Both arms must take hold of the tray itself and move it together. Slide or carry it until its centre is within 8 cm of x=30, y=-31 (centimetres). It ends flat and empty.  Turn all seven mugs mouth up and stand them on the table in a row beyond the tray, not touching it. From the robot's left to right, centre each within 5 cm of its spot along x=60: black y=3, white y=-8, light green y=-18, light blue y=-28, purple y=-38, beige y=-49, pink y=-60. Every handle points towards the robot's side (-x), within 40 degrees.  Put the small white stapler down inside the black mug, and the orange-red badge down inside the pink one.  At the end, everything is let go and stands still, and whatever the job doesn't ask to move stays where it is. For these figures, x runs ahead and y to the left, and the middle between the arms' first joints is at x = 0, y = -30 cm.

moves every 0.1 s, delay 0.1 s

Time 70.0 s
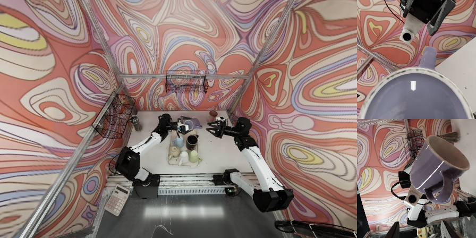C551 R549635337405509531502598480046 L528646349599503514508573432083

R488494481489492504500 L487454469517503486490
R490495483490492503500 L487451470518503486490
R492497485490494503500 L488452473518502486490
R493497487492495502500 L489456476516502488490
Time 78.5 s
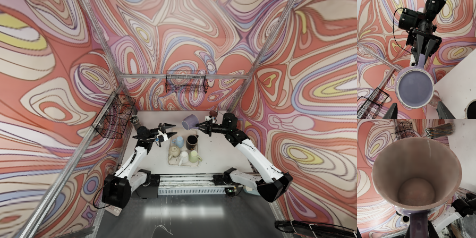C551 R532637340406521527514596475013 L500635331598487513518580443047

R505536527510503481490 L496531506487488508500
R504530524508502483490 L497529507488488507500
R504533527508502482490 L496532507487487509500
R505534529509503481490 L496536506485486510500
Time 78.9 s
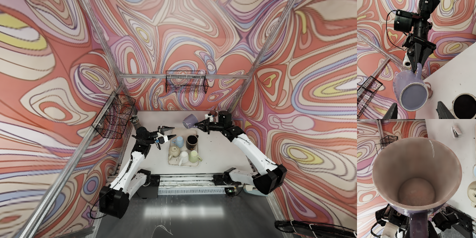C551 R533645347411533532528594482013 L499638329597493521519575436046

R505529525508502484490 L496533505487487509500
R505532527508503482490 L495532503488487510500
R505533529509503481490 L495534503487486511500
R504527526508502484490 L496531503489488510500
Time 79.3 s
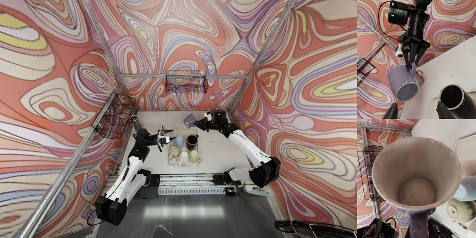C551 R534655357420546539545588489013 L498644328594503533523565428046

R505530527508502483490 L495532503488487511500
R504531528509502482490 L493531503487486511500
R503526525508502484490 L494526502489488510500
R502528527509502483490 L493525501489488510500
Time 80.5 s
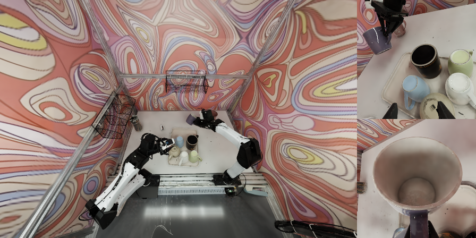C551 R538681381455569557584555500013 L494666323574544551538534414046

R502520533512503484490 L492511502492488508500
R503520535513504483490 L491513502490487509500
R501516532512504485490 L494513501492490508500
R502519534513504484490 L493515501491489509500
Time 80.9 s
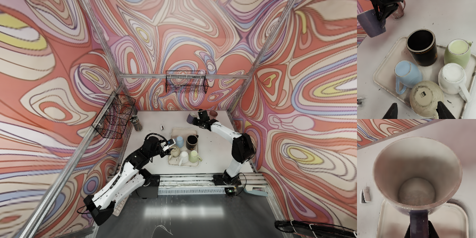C551 R539689390468570564592540503013 L492672321565556551546525415046

R503521535513505483490 L493516501490488510500
R502516532513504485490 L495512501492490509500
R503518534513505484490 L494513501491489509500
R504518535514505483490 L493515500489488509500
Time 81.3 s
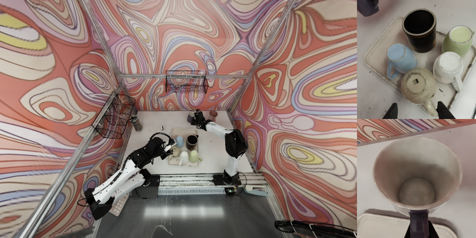C551 R540698398480569570597524504013 L490678319555568549553517417046

R503513533513505485490 L494511501491490508500
R504519530512505485490 L494514500490489509500
R505524528512506486490 L493517498488488509500
R504517522510505490490 L495512499491492508500
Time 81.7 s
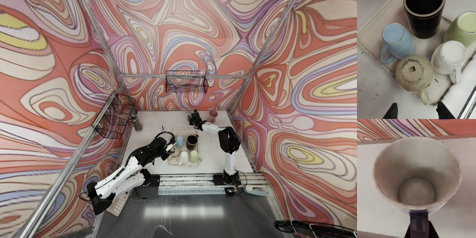C551 R540706407492565576600508504013 L489683318544578544562509422046

R503522515508504493490 L494515498490491509500
R502522509507504496490 L494516497489490509500
R501516507507504498490 L496512497491493508500
R502518503504504499490 L495515497489492509500
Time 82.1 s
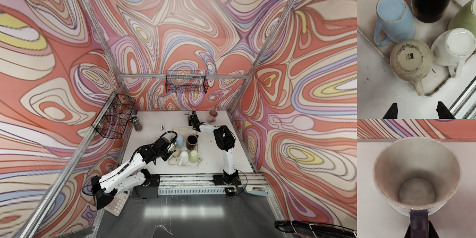C551 R541713411497561579600501503013 L487689316533587537571503429046

R503518499502503499490 L495515496489491509500
R504517498501503499490 L496513497491493508500
R504516496501503498490 L496513496491494507500
R505515495500503498490 L495511497492495507500
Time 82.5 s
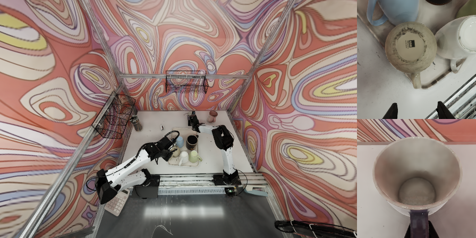C551 R540714413497558581600502503013 L486695314523593527578499438046

R506515495500503498490 L496509497493496506500
R505514495500503498490 L497509497493497506500
R505514495499503498490 L498507498494499505500
R504513495499503498490 L498507497494500505500
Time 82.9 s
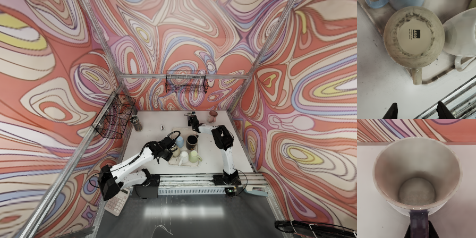C551 R540714413497558582600501503013 L485698313518596522582498444046

R503508497 L498507497494500504500
R502503498 L498508496493500505500
R502503498 L498506497494500504500
R501502499 L498504498496502503500
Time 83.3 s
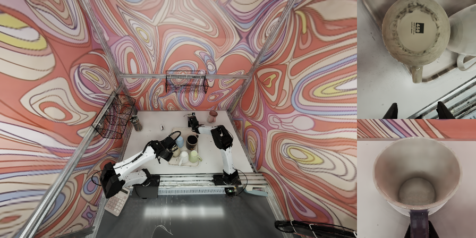C551 R541717412500558582600499501013 L484700312513598517585497448046

R501502499 L498501499498503502500
R501502499 L499500500499504502500
R500502499 L499500500499504502500
R500502499 L499500500499504502500
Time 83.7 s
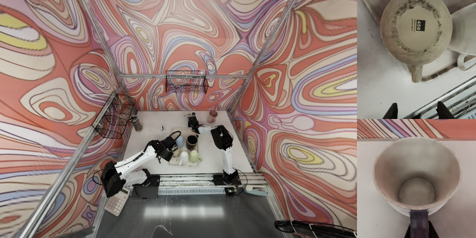C551 R541717412500557582600500500013 L484701312513598515586497449046

R500502499 L499501500499503502500
R500502499 L499501500499503502500
R501502499 L499501500500503502500
R500502499
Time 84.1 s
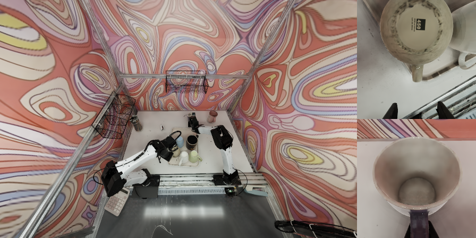C551 R541717412500557582600500500013 L484701312511598514585498447046

R500502499
R500502499
R500502499
R500502499
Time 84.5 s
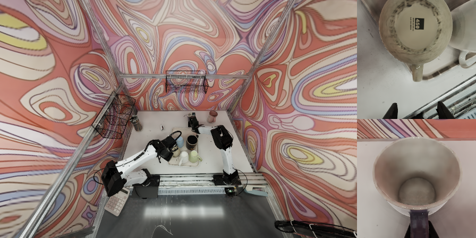C551 R541717412500557582600500500013 L484701312511598514584498446046

R501502499499500500534 L501506501
R500502499499500500534 L502512502
R500502499499500500526 L504526504
R500502499 L505540506499499500500
R500502499 L503536504
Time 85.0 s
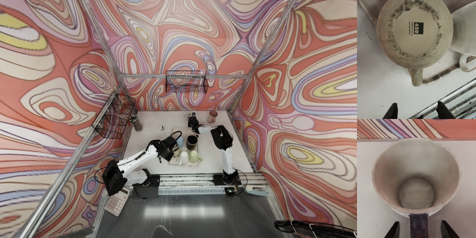C551 R541717412500557582600500500046 L485704313511598514584498446046

R500496494 L505533506
R500490489 L507529508502500497500
R500479480 L505525506
R500467471 L503518504
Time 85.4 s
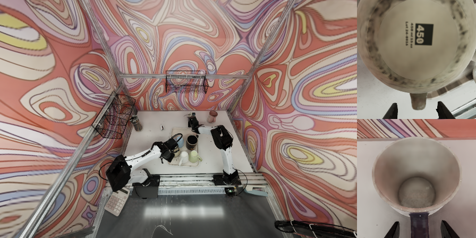C551 R541717411500558581600500500046 L486714314510599513584499446046

R501462474 L502509503
R502463479 L500507501
R504473482 L498507498
R506489484 L497507497
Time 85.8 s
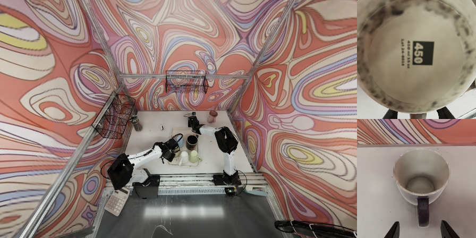C551 R540707405499556583600501501046 L487716315512598514584498446046

R505495487 L496508497
R505497491 L496506497499499500460
R505496492 L498503499499499500460
R504495493 L500501500500499500475
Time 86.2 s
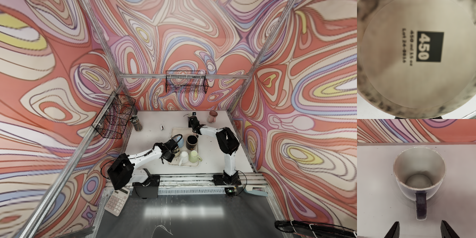C551 R540706403500558582600500500046 L486717315511598513584498446021

R504494494 L500501500500499500485
R503493496 L500500500500499500485
R501494498 L500500500500500500485
R502493493501499503500 L500495500
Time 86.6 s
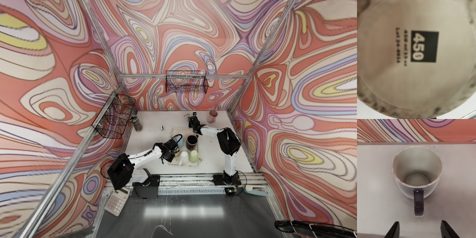C551 R541705402500558582600500500046 L486717315511598513584498446016

R502492488501499505500 L499489500
R502478477503499513500 L499473499
R500463471506498520500 L499456499
R498452465509497526500 L500443500502497495490
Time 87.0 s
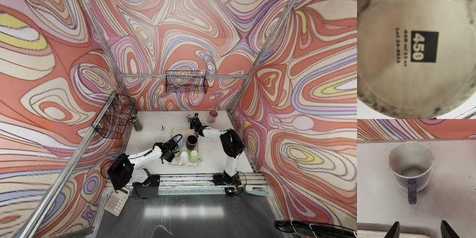C551 R544703395499558581600504499046 L486716313510599511584497446016

R495447465510497530500 L502438502505495491490
R493453468510497529500 L502447501506492486490
R492460472508496527500 L503457499506491483490
R491468476506496523500 L504467499506491483490
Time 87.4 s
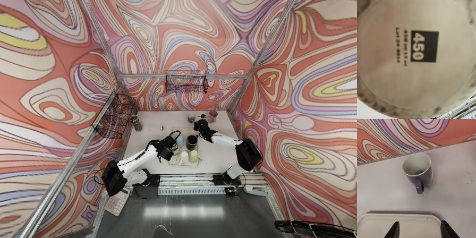C551 R547687382486549586596528500046 L484702312515598513586493450016

R492469477506496522500 L507469501506490482490
R493468475506496522500 L510471503506490480490
R494469475506496520500 L511474504505491481490
R494467475506496521500 L513472506506491479490
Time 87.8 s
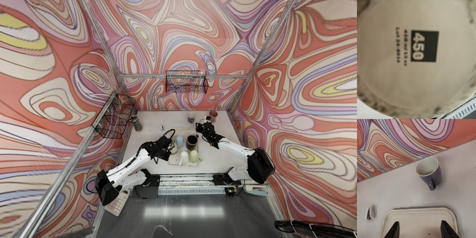C551 R548677373476540589588547503046 L483696311527595518589482459016

R494466475506496521500 L517469508507492478490
R495469475505496520500 L519468510508493477490
R495469474505496520500 L523465513508493476490
R496469473505496520500 L525463515509493474490
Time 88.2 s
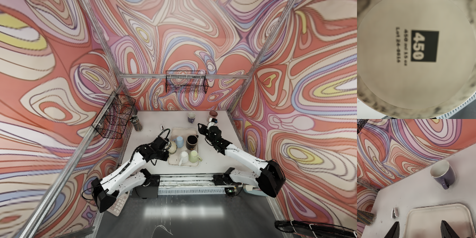C551 R548666364469528591577563507046 L484692309537590520590470468016

R496472475504497518500 L526463516509494475490
R497472475504497518500 L528460518510494473490
R499473474504498518500 L531457520510495472490
R501478476503498517500 L531456521511495473490
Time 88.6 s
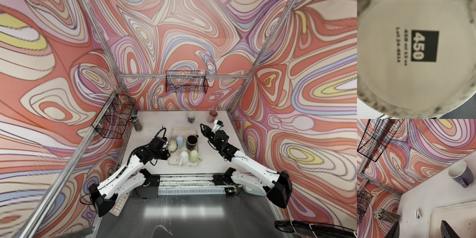C551 R549655354461514591562577514046 L487689310549584524587456476016

R502476475503499517500 L533453522511496472490
R502475476502499517500 L534450523512497470490
R501477477502499515500 L534449523512497470490
R503475475502500516500 L539443525513498467490
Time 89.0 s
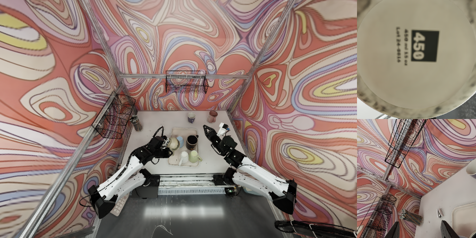C551 R550646345458503591548586520046 L491686313559577527581444482016

R503474473502500517500 L543436528513498464490
R502484482501501512500 L537440524514499470490
R502492492500502507500 L539436526514500468490
R500497498500503504500 L542434527515501466490
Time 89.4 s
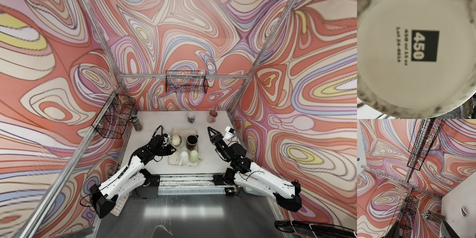C551 R552635334457489589528593525046 L499680317571563530569428489016

R497499500 L536438523515502471490
R496498500 L528441517516503476490
R496498502 L531434518517503473490
R495498502 L538428522517504468490
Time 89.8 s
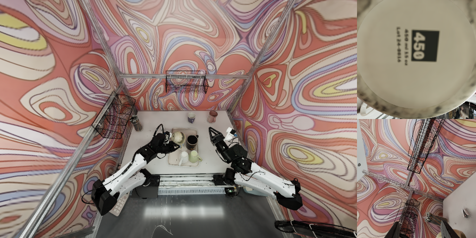C551 R553635333459488591526594524046 L505678322578554532559420493016

R494499502 L534433519517504472490
R493499502 L528436514518504475490
R493500502 L530429513519505472490
R494501502 L527432511519505474490
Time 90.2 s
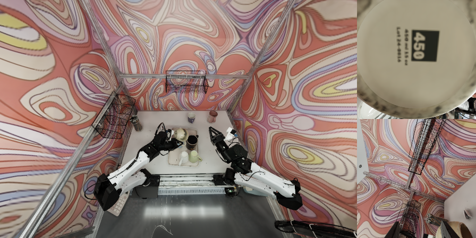C551 R553634333460487591525594524046 L512673327584543533547412495016

R496501501 L533428515518506471490
R498500500 L525432509519506475490
L523431508520506476490
L527424509521507473490
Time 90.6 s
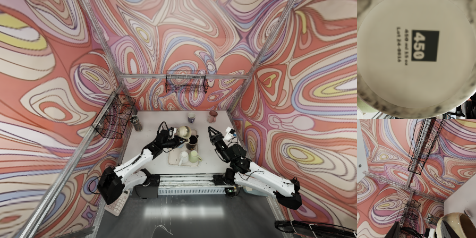C551 R552634334460488591525594524046 L518671331588534532537407496016

L524426507521506475490
L519430504521506478490
L522420506521506474490
L520420505522506475490
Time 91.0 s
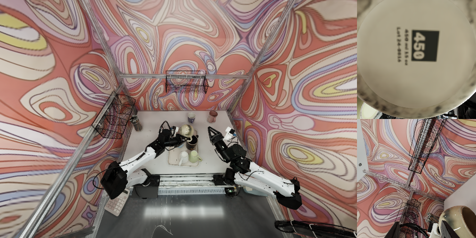C551 R552634334459487590526593525046 L522669333591527531529404497016

L517424503522505477490
L511424499523504480490
L509422497524504481490
L508425497524504482490
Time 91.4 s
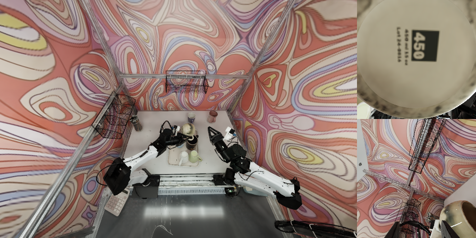C551 R552634333459487590526593525046 L525668335593522530524403498016

L507427497523504483490
L510427500522504481490
L518428506520505477490
L525435512516507474490
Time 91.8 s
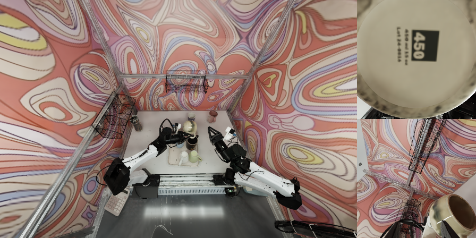C551 R552634333459487590526593525046 L527658335595512529516402490016

L525448514512507476490
L522456512509507478490
L517456507509506480490
L514452505511506480490
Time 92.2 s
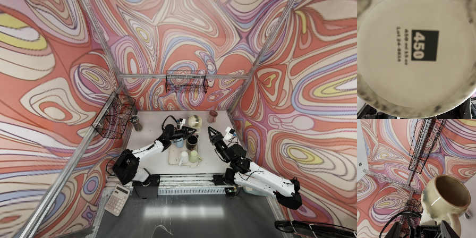C551 R552634333459487590526593525046 L536651340597497522500401486016

L511453503512505481490
L507459502511504483490
L503467501509502486490
L502472501508501488490
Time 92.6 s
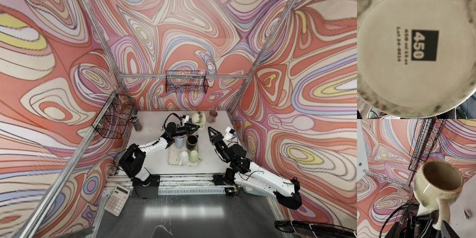C551 R552634333459487590526593525046 L541644342598485516488402484016

L502474501508501489490
L503474502508501489490
L504475503507501489490
L503476503507501489490
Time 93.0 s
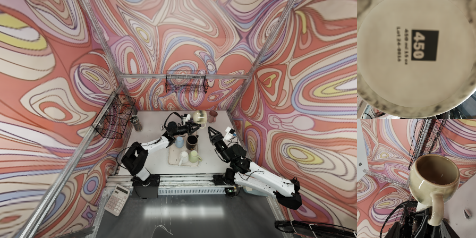C551 R552634333459487590526593525046 L542641343597481513483403483016

L501478502507500490490
L499480501507499491490
L497482500506498492490
L497483500506498493490
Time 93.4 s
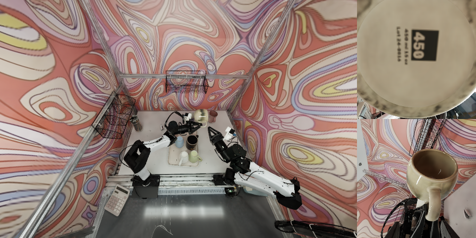C551 R552634333459488590526593525046 L544639343597477510479404483016

L497484500506498493490
L497485501506498493490
L497486501506498494490
L498488501505498495490
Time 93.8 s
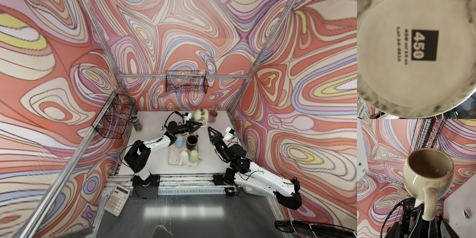C551 R552634333459488590526593524046 L544638343596475510477405481016

L498491501503498496490
L498495502502498497490
L499499502
L500502503
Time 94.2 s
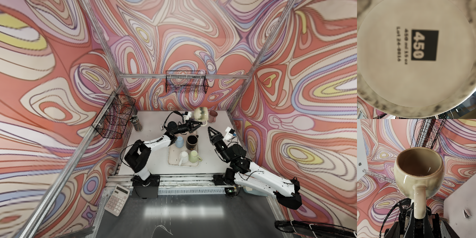C551 R552634333459488590526593524046 L543634343595470509473407476016

L501503502
L501504502
L500503501
L500503500
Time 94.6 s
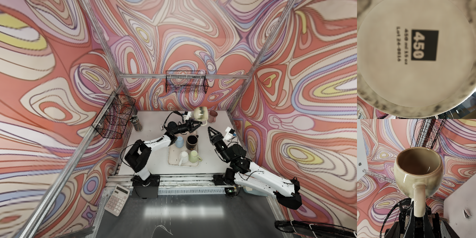C551 R552634334459488590526593524046 L543634343595469510472407476016

L500502500
L500502500
L500502500
L500502500
R498499505 L500502500
R495498510499499501500 L500502500
R489496521 L500502500
R483492529499497502500
R481483529501496505500
R482477524503495507500
